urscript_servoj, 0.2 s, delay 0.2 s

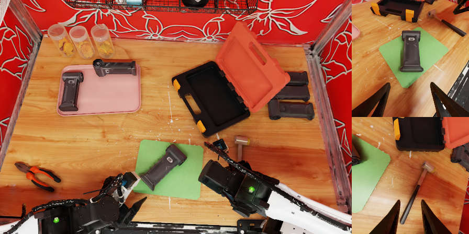R joints 60 63 40 -55 31 32, 172 -183 93, 52 -12 -84, 31 -89 32, 41. L joints -74 35 12 -22 -21 -21, 114 109 64, 52 -55 -65, -71 -71 3, 81. Camera -2 -4 852, 41 -1 -91, 0 -100 2
servoj([1.0420, 1.1016, 0.6959, -0.9639, 0.5492, 0.5602]) # right
rq_move(144) # right
servoj([-1.2955, 0.6027, 0.2052, -0.3780, -0.3719, -0.3619]) # left
rq_move(36) # left

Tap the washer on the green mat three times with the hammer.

servoj([0.9224, 0.8854, 0.5043, -0.8224, 0.6127, 0.9337]) # right
rq_move(146) # right
servoj([-1.2927, 0.6053, 0.2090, -0.3704, -0.3827, -0.3384]) # left
rq_move(33) # left
